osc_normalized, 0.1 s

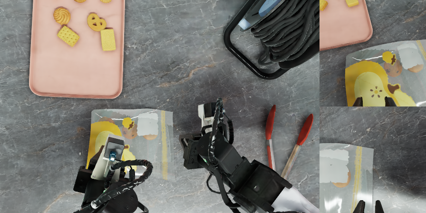R 279 -22 59, 38 32 -87, 3 -94 -33, 13. L 250 165 110, 69 -18 -70, -26 -96 -1, 24. Camera 293 209 854, 8 -21 -98, -1 -98 20

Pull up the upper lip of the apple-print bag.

[0.005, -0.003, 0.000, 0.043, 0.048, 0.029, 0.74, -0.006, -0.032, -0.001, -0.006, -0.005, 0.047, 0.51]
